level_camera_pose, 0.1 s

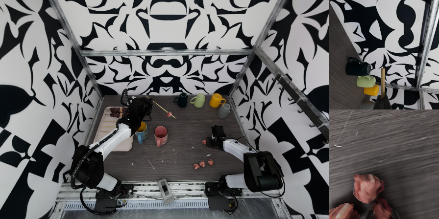R 335 893 411, 8 91 40, 98 -1 -18, 21. L -77 630 572, 31 26 91, 18 -96 21, 3. Camera 909, 1 78 62, 100 -1 0
R584723353508591540598499482021 L481657393531526591518404521003

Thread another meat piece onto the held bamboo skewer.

R583719353506591542598501483015 L481657393531526592518404521000
